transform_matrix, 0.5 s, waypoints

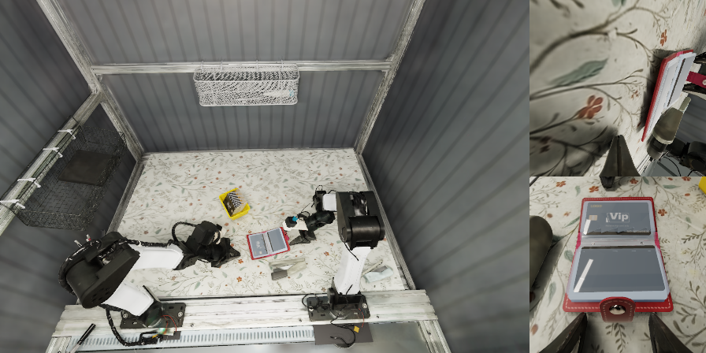R 256 -174 13, -16 75 -64, 98 21 0, 54. L 191 37 12, 14 -73 -67, 23 -64 73, 0. Camera -137 -67 886, 63 -1 -78, -4 -100 -1
right matrix: -0.129 0.979 -0.160 0.256 0.629 0.205 0.750 -0.174 0.767 -0.004 -0.642 0.013; gripper: 0.054
left matrix: 0.964 0.227 0.135 0.191 0.253 -0.640 -0.726 0.037 -0.078 0.734 -0.674 0.012; gripper: 0.000

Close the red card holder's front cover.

right matrix: -0.138 0.976 -0.170 0.255 0.631 0.219 0.744 -0.171 0.764 -0.005 -0.646 0.012; gripper: 0.055
left matrix: 0.979 0.129 0.159 0.200 0.205 -0.583 -0.786 0.024 -0.009 0.802 -0.597 0.020
